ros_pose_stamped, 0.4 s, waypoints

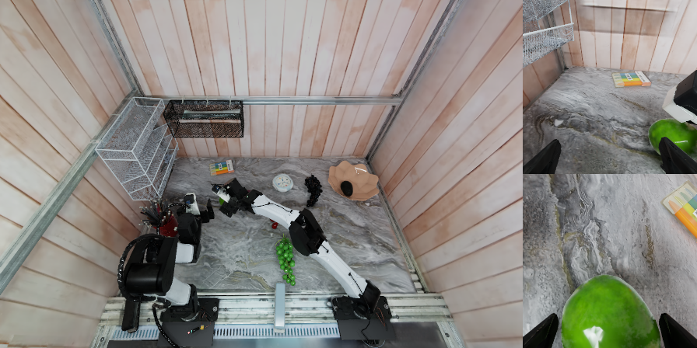R 441 206 37, 47 49 -74, 85 -48 23, 94. L 380 321 119, 98 9 -20, 10 -99 4, 94. Camera -118 47 909, 64 0 -77, -1 -100 -1
right_pose: {position: {x: 0.4410, y: 0.2062, z: 0.0373}, orientation: {x: -0.783, y: -0.505, z: -0.354, w: 0.083}}
right_gripper: {position: 0.0938}
left_pose: {position: {x: 0.3800, y: 0.3208, z: 0.1188}, orientation: {x: -0.773, y: -0.051, z: -0.632, w: 0.018}}
left_gripper: {position: 0.0942}

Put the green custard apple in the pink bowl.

right_pose: {position: {x: 0.4444, y: 0.2096, z: 0.0333}, orientation: {x: -0.780, y: -0.506, z: -0.359, w: 0.080}}
right_gripper: {position: 0.0835}
left_pose: {position: {x: 0.3800, y: 0.3208, z: 0.1189}, orientation: {x: -0.773, y: -0.051, z: -0.632, w: 0.018}}
